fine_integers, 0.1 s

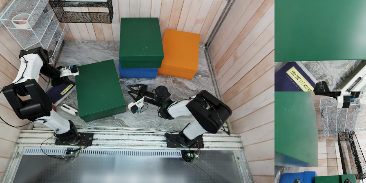R 231 2 159, 41 91 -4, 13 -1 99, 52. L 278 351 142, 9 -33 -94, -96 -29 1, 0. Camera -174 -43 860, 49 1 -87, 2 -100 0
23055,158,15892,5651,20548,20176,5203,27767,35120,14249,23240,-17285,4023,0

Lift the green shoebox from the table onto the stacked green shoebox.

25183,854,14204,4180,21536,21091,5108,25937,35338,12024,22439,-17502,3085,0
